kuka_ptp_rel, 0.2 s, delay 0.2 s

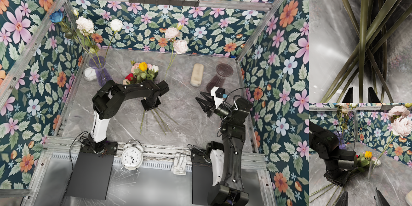R joints -12 32 28 -7 -64 -10, 219 -199 278, 61 78 -11, 79 -62 0, 35. L joints -46 115 79 -54 -5 -77, 264 47 24, 7 7 -100, 50 -87 -2, 21. Camera -183 -6 946, 46 3 -89, 8 -100 1

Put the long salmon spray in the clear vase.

R: GRIP(34.3)
L: PTP_REL {A1 -0.01, A2 -0.14, A3 -0.14, A4 0.02, A5 0.00, A6 -0.01}
L: GRIP(22.0)
